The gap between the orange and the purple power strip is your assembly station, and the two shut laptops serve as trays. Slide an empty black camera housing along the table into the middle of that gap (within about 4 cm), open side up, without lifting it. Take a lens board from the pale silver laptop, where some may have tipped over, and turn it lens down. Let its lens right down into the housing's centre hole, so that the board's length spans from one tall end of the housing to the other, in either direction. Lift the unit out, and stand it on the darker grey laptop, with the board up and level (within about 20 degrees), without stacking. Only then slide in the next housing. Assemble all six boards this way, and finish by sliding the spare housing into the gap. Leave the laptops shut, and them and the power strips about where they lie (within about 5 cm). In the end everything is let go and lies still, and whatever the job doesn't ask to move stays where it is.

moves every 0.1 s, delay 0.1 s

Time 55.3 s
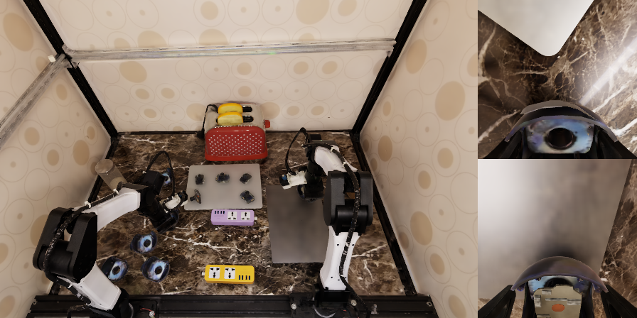C552 R558715376497600499498501600086 L426722351514599509559499419072

R483459488507510518500 L510499493500502500495
R480466487508511521500 L515500489500502500495
R477473484506511524500 L522500482500503500495
R475475486507511525500 L527500475500503500506
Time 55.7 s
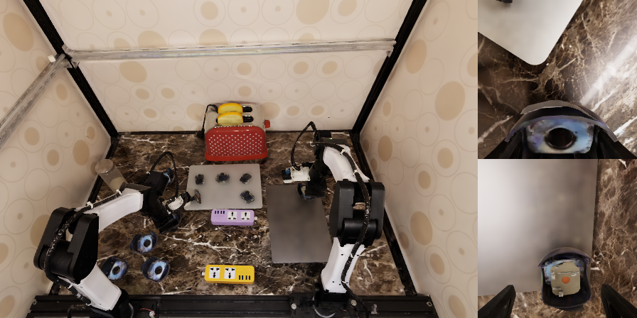C552 R555705372482598506507495600086 L429722350514599508557499418071

R476475492509511524500 L532500468500504499500
R476474494509511523500 L533500466500504499500
R480476498509509519500 L526500472
R481477499509509518500 L527499474500502499500
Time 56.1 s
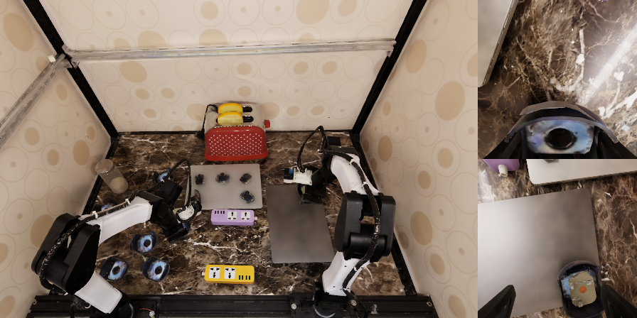C552 R549700367462592513518493598086 L440722341514599508550500413072

R481477498509509519500 L529499475500502499500
R483478498508508517500 L527499478
R483476499508509518500 L530499481500502499500
R482475498509509519500 L533499484500502498500
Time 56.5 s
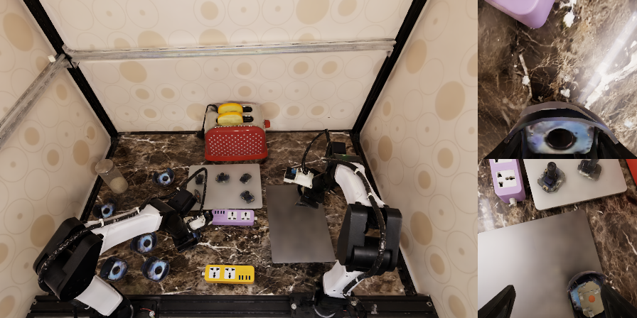C552 R544697364450584520527493596086 L449722334514599506545499411072

R484477498508508517500 L531499488501502499500
R484475498509508518500 L536499494501502499500
R483474500510509519500 L540499498501502498500
R485477499508508517500 L537499500501502498500
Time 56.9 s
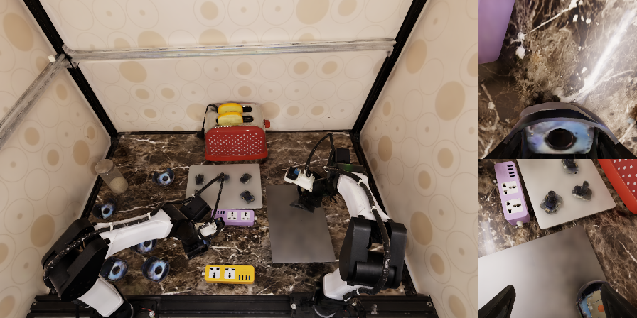C552 R540693361439574529535493593086 L459723329514599505540499408072

R484474499509508518500 L539499501501503498500
R484472500510509519500 L541499501501503498500
R486475499509508518500 L538499502501503498500
R487474501509507517500 L536499501501503498500
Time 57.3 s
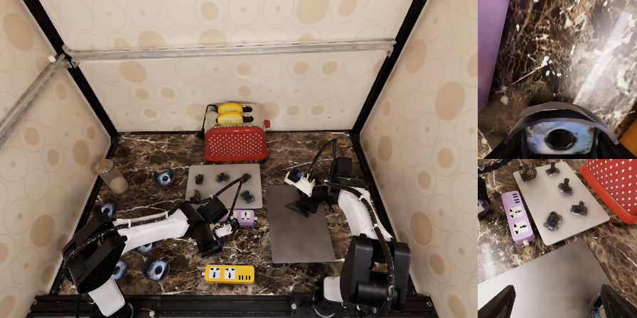C552 R536690358431563537544495590086 L471723329514599505535499406072

R489474504508506516500 L531500501501502499500
R489477503508506514500 L529500502501502499500
R490478502507505513500 L525500501500502499500
R492479503507504510500 L518500501
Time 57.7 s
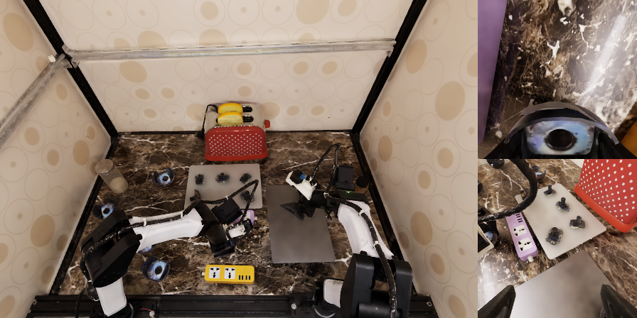C552 R533687357427552544551498586086 L481723329515599505531500405072

R493479503507504510500 L511500500
R492480502508504510500 L506500500
R491480500508503510500 L504500499
R490479501508503510500 L504500499
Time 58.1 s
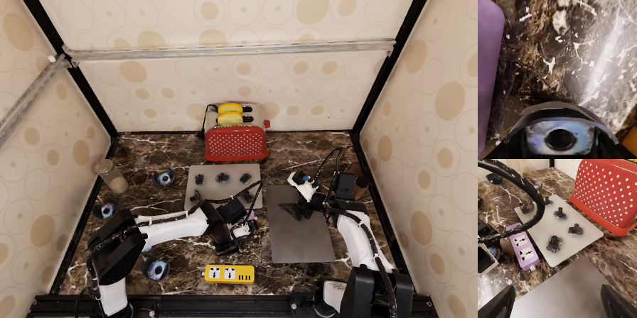C552 R531685356425544550556501583086 L484723329515599504530500405072

R491479503508502509500 L504500500
R492480502507502508500 L503500500
R492479501507502508500 L503500500
R493481501507501506500 L503500500
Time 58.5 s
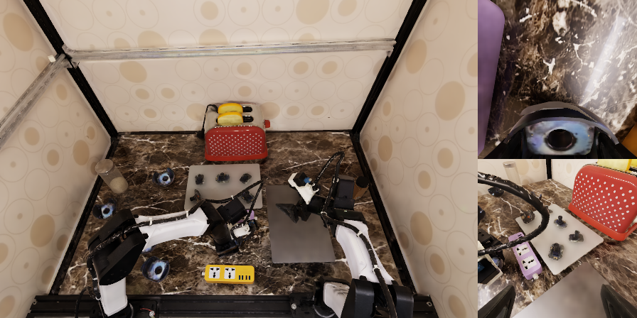C552 R530683355424538553558503581086 L484723329515599504530499405072

R494483502507500504500 L503500500
R496485504506500503500
R497487503506500502500
R497489502505499502500
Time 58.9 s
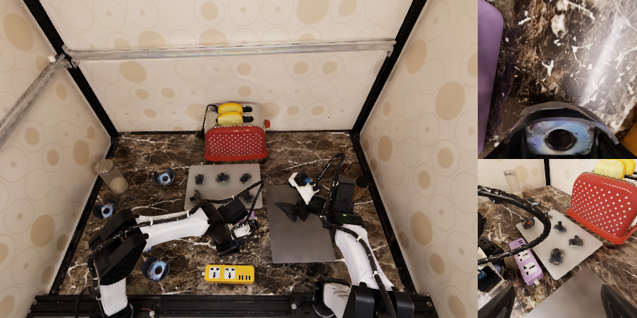C552 R529681355424534555560504580086 L484723329515599504530499405071

R497489501505499501500
R497489501505499501500
R498492501504499500500
R499496501
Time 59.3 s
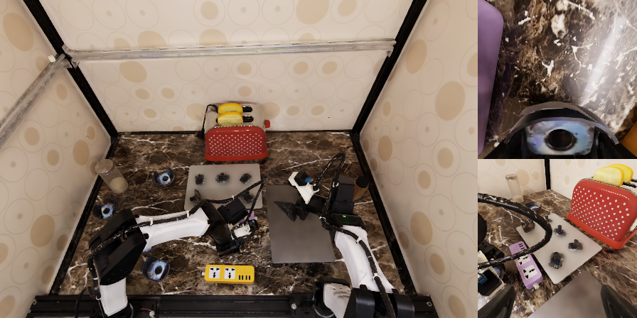C552 R528679355423531556559502581086 L484723329515599504530499405071

hold
hold
hold
hold
L500500500501500500522
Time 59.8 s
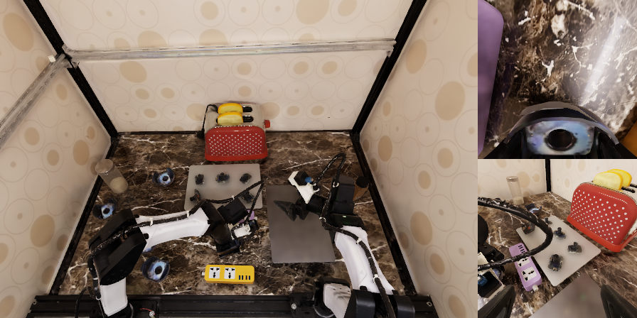C552 R528678356423530556559500581086 L484723329515599504530499405071

L500499500501500500522
L499492500500500500513
L497484500
L490468500500500499500
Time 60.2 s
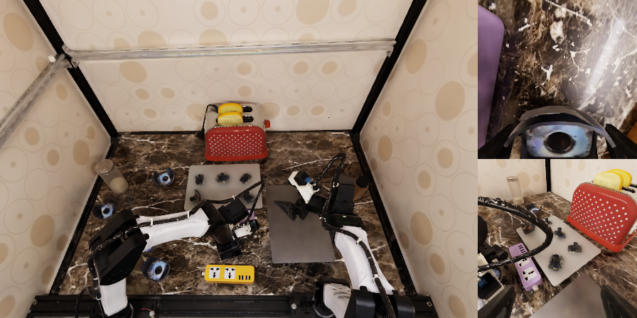C552 R528678356423530556559500581086 L485722329517599505530499405092

L482454500501501497500
L466444500503502491500
L453439503504502486500
L446453507504502486500
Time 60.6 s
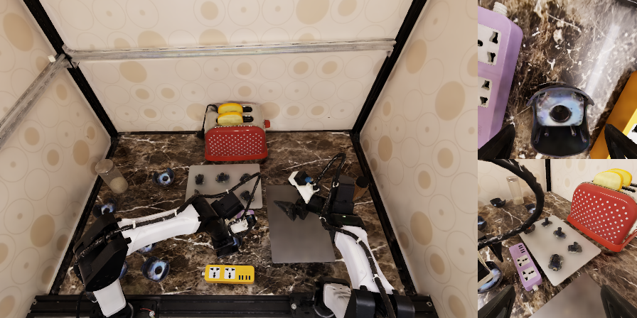C552 R528678356423530556559501581086 L482711330523597506530499404092

L450468509503504488500
L459481508502506489500
L463489512502507489500
L466490518503508487500
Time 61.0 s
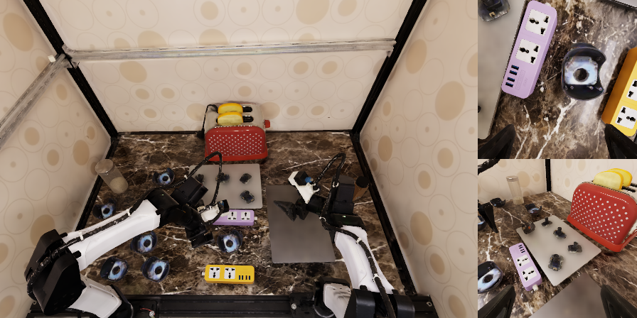C552 R528678356423530556559501581086 L467700335536593510531498405092

L468489523505508486500
L480490515505508489500
L483492515505508488500
L483493519505508487500
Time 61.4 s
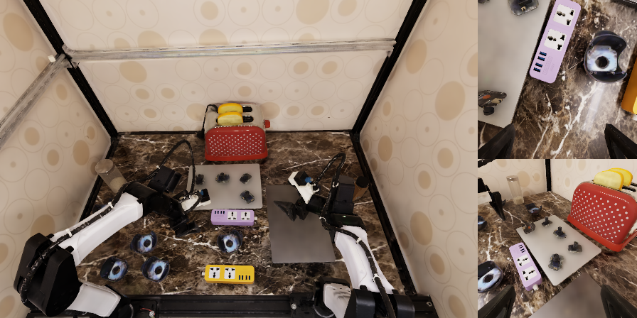C552 R528678355423531556559501581086 L457698343546588511530497405092

L476495526505507485500
L482498519504506489500
L490502521504507488500
L495502527506507486500
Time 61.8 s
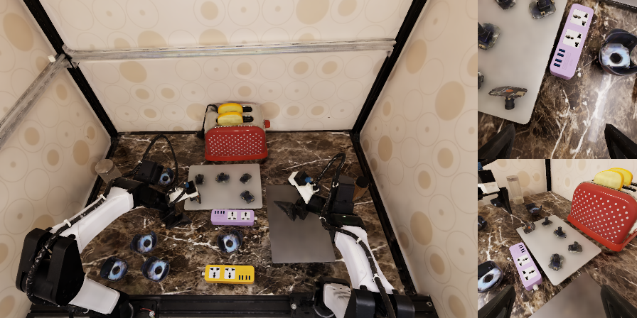C552 R528678355423531556559501581086 L449699351556582513528496404092

L493504535506506484500
L492505537507505485500
L497502532508506486500
L502500525508506487500
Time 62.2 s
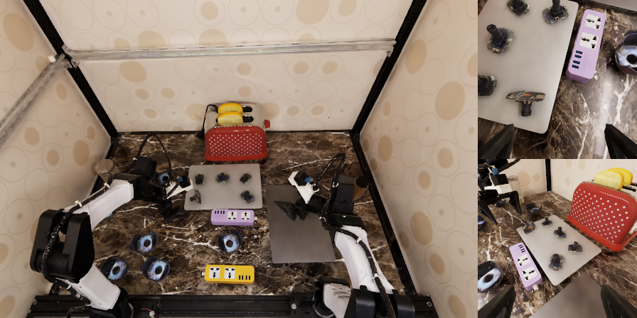C552 R528678355423531556559501581086 L446703359564576512525494403092

L502498521507505489500
L501497517506503491500
L500496514505502493500
L499496511504502493500
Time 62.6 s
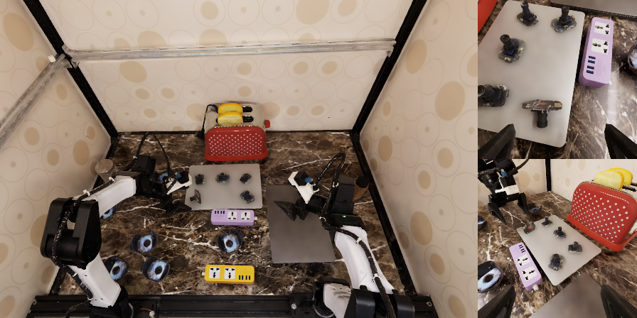C552 R528678355423531556559501581086 L447706367572568513521497402092

L498496510503502494500
L497497510502502494500
L497498509502501495500
L498498508502501495500
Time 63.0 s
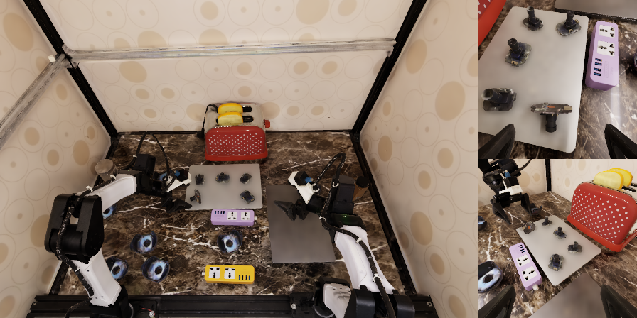C552 R528678356423531556559501581086 L447707370574566514520497402092

L498498506502501496500
L498496504502501496500
L497495503502501497500
L497494501502501497500
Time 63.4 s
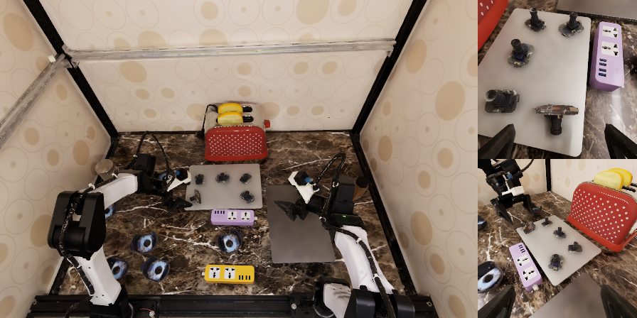C552 R528678356423531556559501581086 L447708372576564514520498402092

L498495501
L498495500
L498495500
L498496500
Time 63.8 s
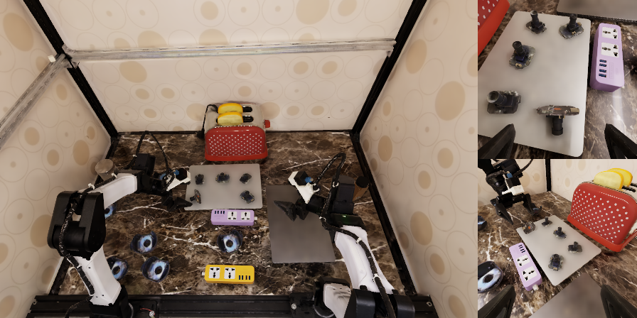C552 R528678356423531556559501581086 L447707372577563514519499402092

L498497500
L500498499
hold
hold
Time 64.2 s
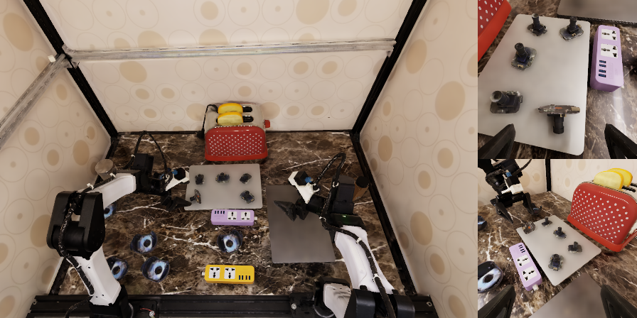C552 R528678356423531556559501581086 L446707372578561514519499402092

hold
L506508501499500500491
L511515502499500500491
L515520503499500500493
L513519501
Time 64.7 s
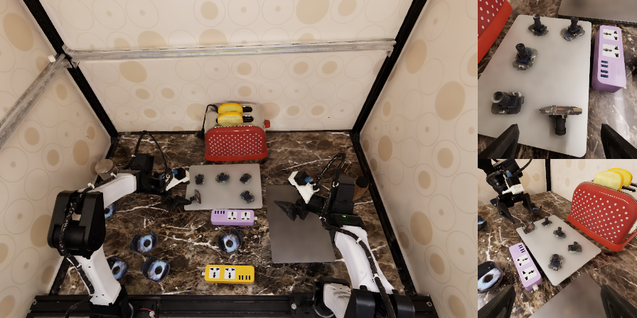C552 R528678356423531556559501581086 L447708373578561515519500402084

L512519499
L510518499
L509519499
L509520498498499502500
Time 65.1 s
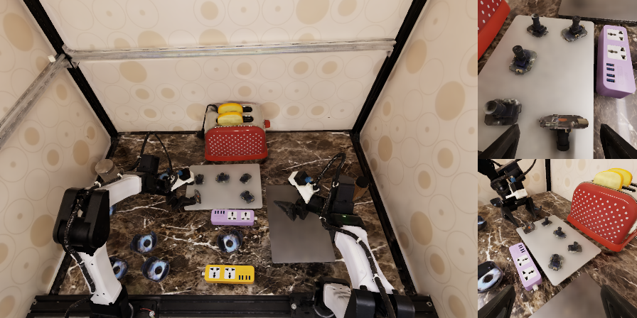C552 R528678356423531556559501581086 L450710374579560515518500402082

L508519497498499502500
L507519498498499502500
L506519498498499502500
L505519498497499503500
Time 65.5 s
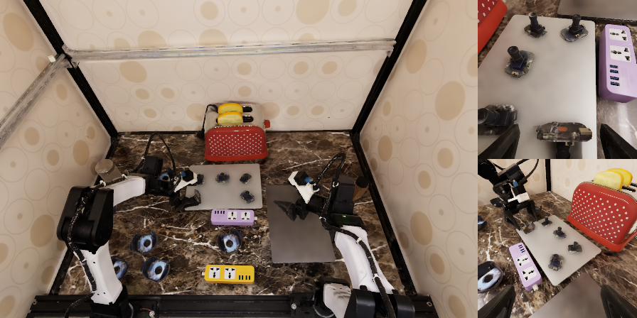C552 R528678356423531556559501581086 L453713375579559514518500402082

L504517497497499503500
L503514497498499503500
L501512497498498503500
L501511498499498503500
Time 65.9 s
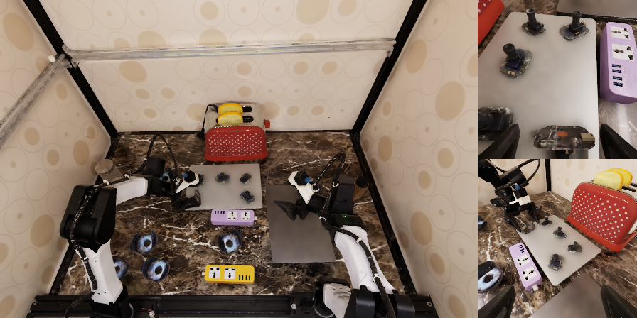C552 R528678356423531556559501581086 L454714375579559514517499402082

L500512497498498503500
L500512496498499503500
L500510496498499503500
L500508498
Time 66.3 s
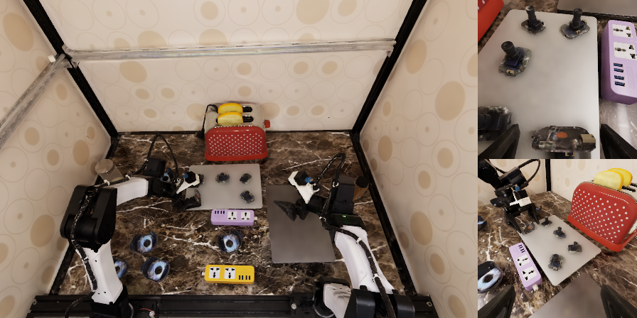C552 R528678356423531556559501581086 L454716374579560514518499402082

L499505499
L499502500
hold
hold
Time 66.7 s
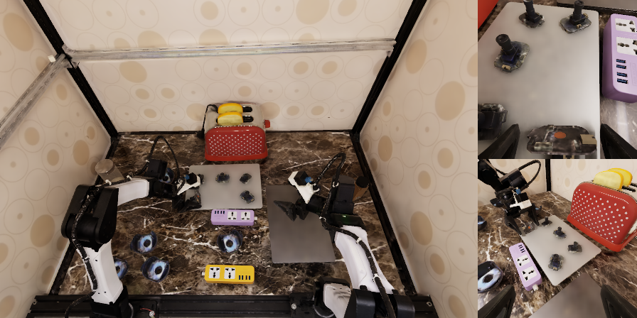C552 R528678356423531556559501581086 L454717374577562514519499402082

hold
R497500500497500500491 L500500500500500499491
R493500500494499500491 L500500500500500499491
R484501499488497500492 L500500500500500499482
R478504498483495500500 L501500500500500500482
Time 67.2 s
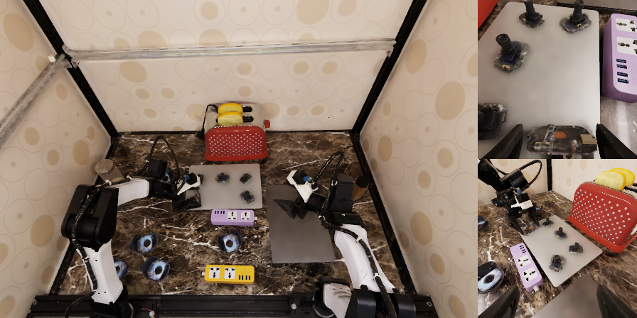C552 R526677356422532554557502582078 L454717374577562514519499402071

R472507497477494500500 L501500500500500500482
R471509496473495500500 L501500500500500500482
R470510495471495500500 L500494500501500499482
R470511493470495499500 L500488499502499499491
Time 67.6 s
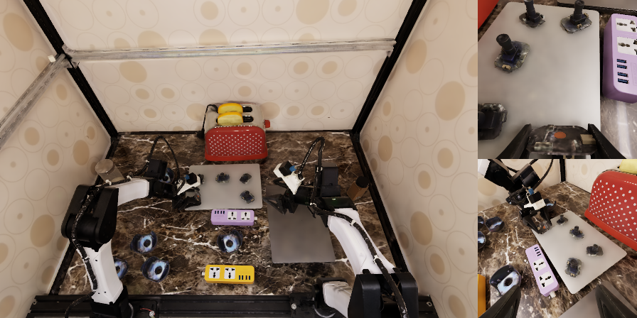C552 R516677357418541540550516585076 L454717374577562514519499402057

R470511493470495499500 L506475495506497499491
R470511492469495498500 L511462490511495498491
R474510491471496499500 L519453486516492498490
R477509491474496499500 L525449489521491497490
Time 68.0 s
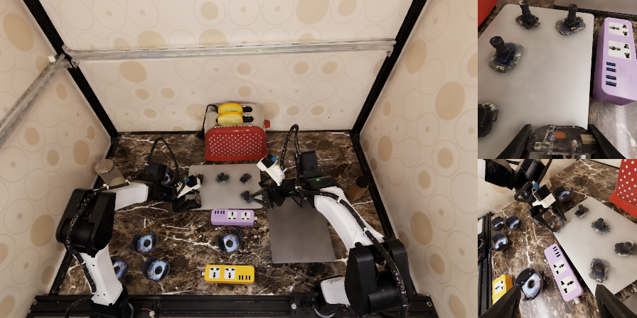C552 R505678357416550521543538582076 L455715369577561517521500402057

R481508490476497499500 L525453493521490497490
R480506490478496499500 L525457494521488497490
R480505490478495500500 L525459495521487497490
R479504490478495500500 L526458493522486496490
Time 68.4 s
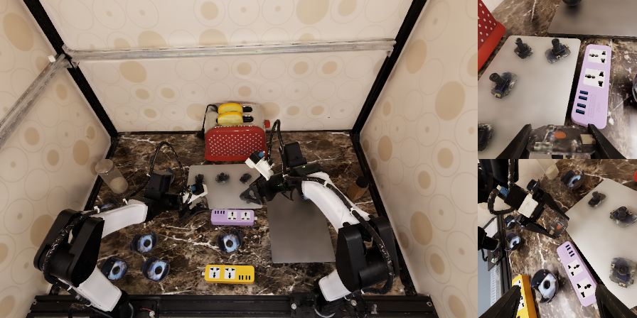C552 R498680357416554507541552575076 L464706361577557529526514405057

R477505489477495501500 L526455494523486495490
R475504488477495501500 L525454495523485495490
R478503487480495502500 L519456499521485495490
R476507486482496502500 L514460503519486495490
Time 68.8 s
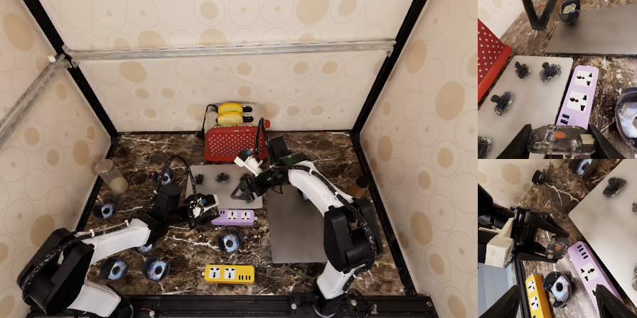C552 R490681357417556494538563567076 L474699352575551543532529410057

R475509486485497502500 L507465506516487495490
R477509487488498502500 L503470508513489495490
R480508491492499503500 L500473509511491495490
R483506495495500503500 L499474509509493495490
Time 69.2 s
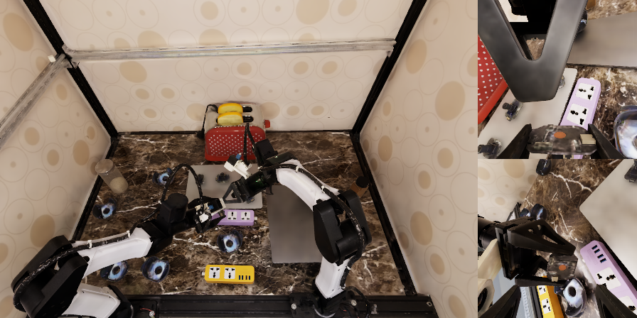C552 R483684353418556485536570561076 L478695351571546553538537416057

R485507496495500503500 L498476509508495495490
R487511494495500502500 L499476507507496496490
R490513494495500501500 L500477506507497496490
R493512494495500501500 L500478506506497496490
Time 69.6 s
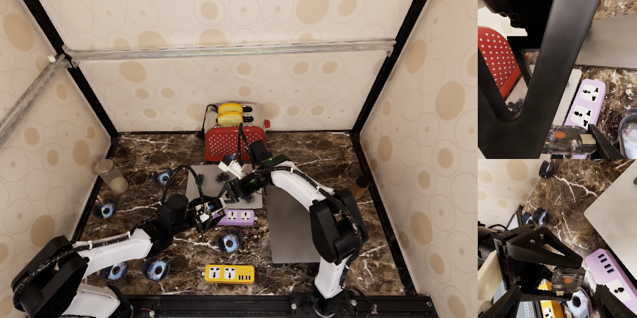C552 R479684353417554485535571561076 L478695352570545555541539417057

R494511494495500501500 L500481505505498496490
R494512494495500500500 L501487504504499497490
R493513493496500500500 L501493502
R495513493496500500500 L501496501
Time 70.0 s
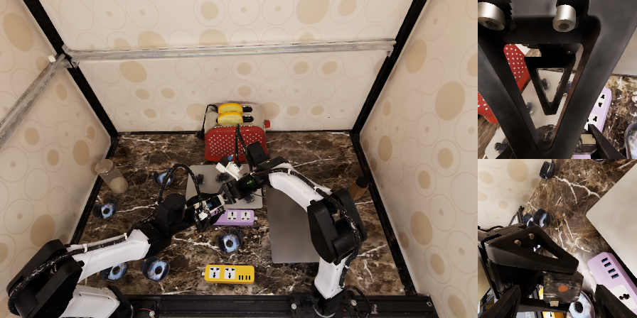C552 R476685353417553484535572560076 L478690353570540559544541420057

R498512494496500500500
R500511496496500500500
R501510497496500499500
R501510496496500499500
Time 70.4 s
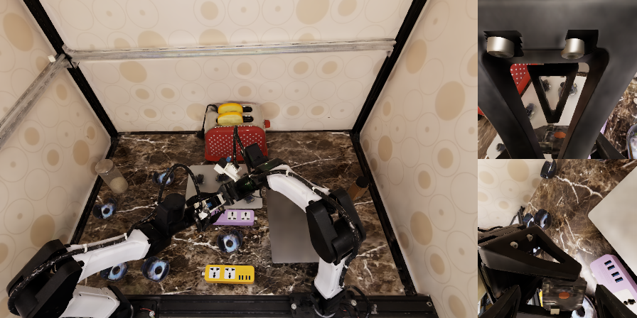C552 R475686352416553484534572560076 L478689353570539560544542421057

R501509496496500499500
R501508496497500500500
R501505497
R500502498
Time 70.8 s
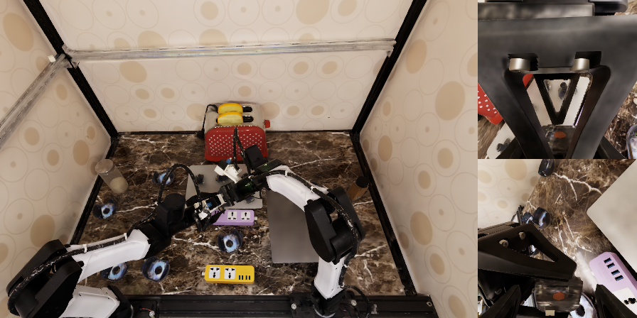C552 R475688352417553483535573558076 L478689353570539560544542421057

hold
R499498499
hold
hold
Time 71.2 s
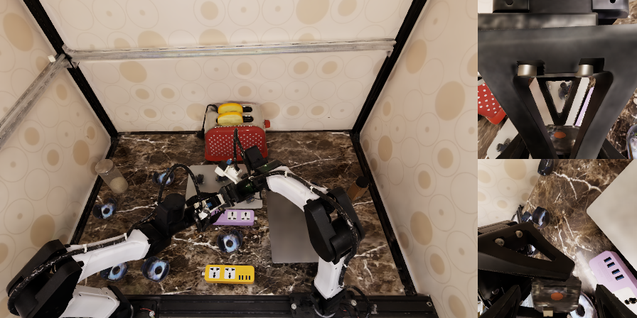C552 R475689351417553483535574558076 L478689353570539560544542421057

hold
R500499499500500500491
R500500500500500500491
R500500500500500500482
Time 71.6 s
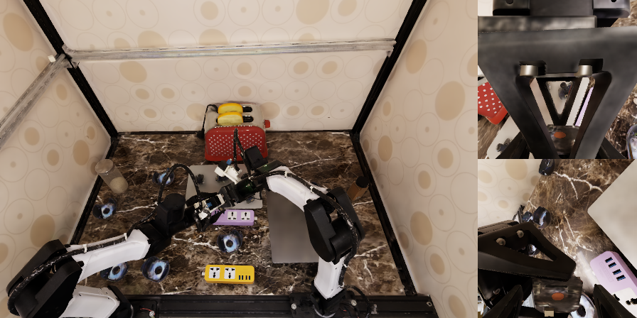C552 R475689351417552483535574558069 L478689353570539560544542421057

R500499500500500500482
R500500500500500500482
R500500500500500500482
R500499500500500500482
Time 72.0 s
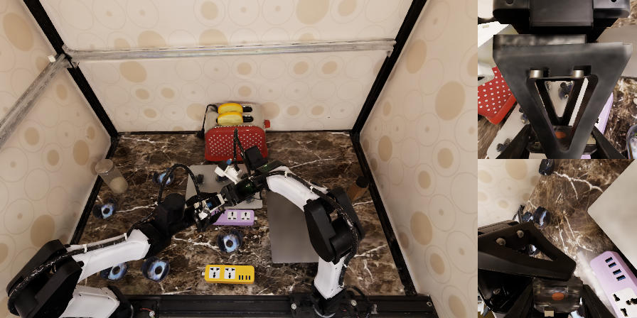C552 R475689351417552483534574558044 L478689353570539560544542421057

R500500500500500499482
R500500500500500499491
R500500500500500499491 L500500500500500500537
R501500500500500499491 L500500500500500500537
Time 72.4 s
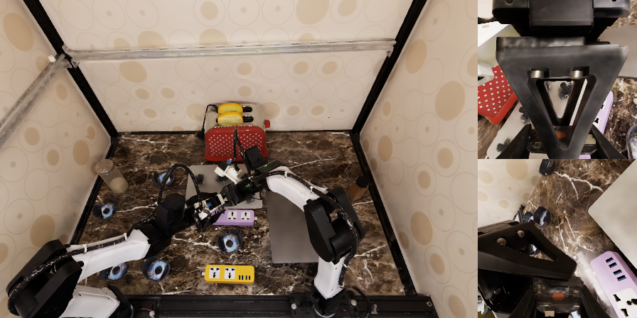C552 R475689351417552482534574558041 L478689353570539560544542421063

L494499496500500500524
L488499492
R502499501 L476502484497500503500
R503498501502499499490 L466512475493501507500
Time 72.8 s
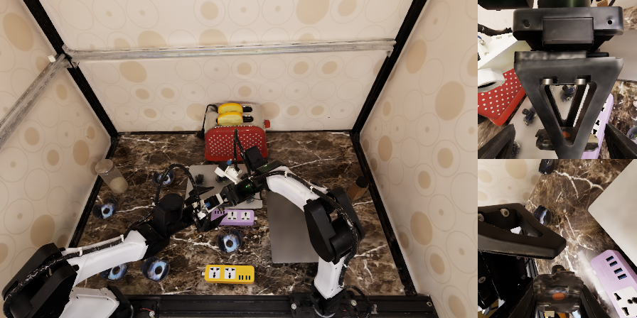C552 R475689351417553482535575557041 L477686352571536560545543421092

R503497502 L470519481492500508500
R505497501505496498490 L469527478488500513500
R508499500507494496490 L468535473483500518500
R507500500506495496490 L472534477484500516500
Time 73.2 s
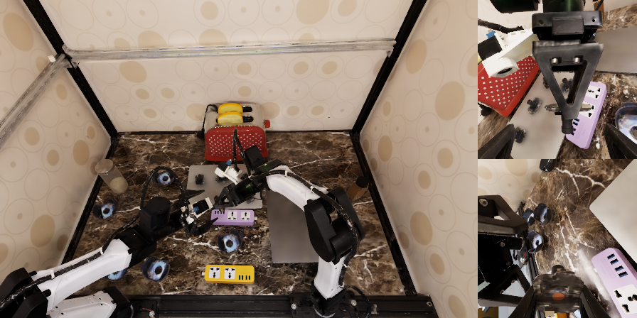C552 R476688350418554481534573559041 L469684346570541559543543420092

R508506496508492492490 L469532474483500518500
R509511493510488489490 L467533473481500520500
R509513490513485487490 L463532469479500523500
R509515486514482486490 L460529466479500524500
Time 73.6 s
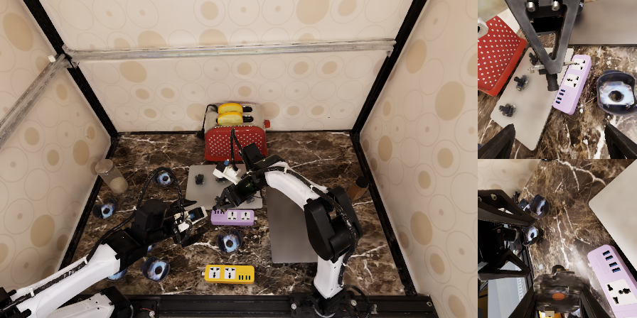C552 R477688349423560478533566567041 L461689339563558552536538415092

R510516484514482485490 L458532464478499525500
R511516485514481484490 L455534462477499526500
R512516486515481484490 L453533462477498527500
R513516487515481484490 L452531462477498527500
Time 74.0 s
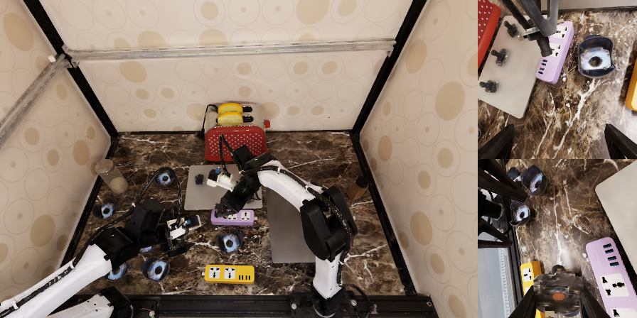C552 R478691345434571475528554579041 L454693331552574542530530409092

R513516487515481484490 L452528461477499527500
R513515488515482484490 L451528460477499527500
R512514489515482484490 L451527460477499528500
R513514490515482484490 L451526459477499528500
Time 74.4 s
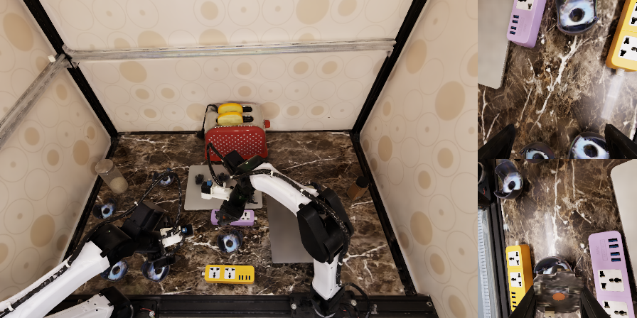C552 R480696339451584475516537592041 L442699321532591525524518405092

R513512491515482484490 L453523461478499526500
R513510492514483485490 L457519464480499524500
R512507495511487488490 L465514471484499519500
R512507495512487488490 L471511476487499516500
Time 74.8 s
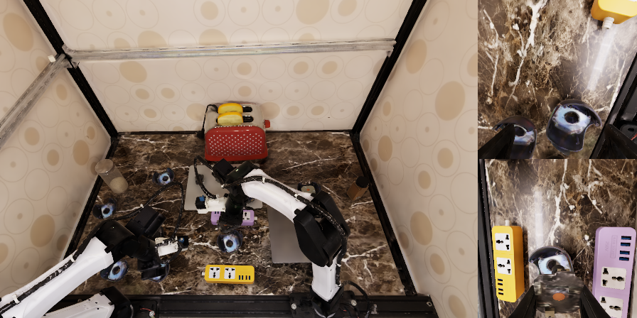C552 R481700335467592479502523597041 L432704312513599509521507402092

R512508494513486487490 L474509479489499514500
R512509492514484486490 L479508483491499511500
R513509491513485486490 L482507486492499510500
R515508493511488487490 L485507488493499508500
